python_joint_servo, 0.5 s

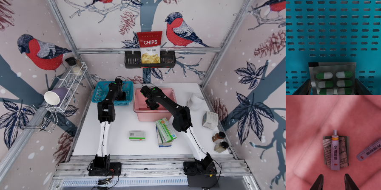R joints 38 144 140 -78 14 93, 427 -22 85, 23 -10 -97, -82 -56 -14, 29. L joints -3 152 141 -63 -1 -4, 568 266 25, 26 0 -96, 0 -100 -1, 60. Camera -122 61 886, 65 0 -76, -1 -100 0
right.servo_j([0.670, 2.511, 2.445, -1.365, 0.247, 1.621])
right.gripper.move(0.029)
left.servo_j([-0.052, 2.648, 2.460, -1.098, -0.015, -0.063])
left.gripper.move(0.060)

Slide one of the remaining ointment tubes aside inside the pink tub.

right.servo_j([0.679, 2.522, 2.441, -1.357, 0.244, 1.623])
right.gripper.move(0.030)
left.servo_j([-0.053, 2.649, 2.469, -1.098, -0.015, -0.063])
left.gripper.move(0.056)
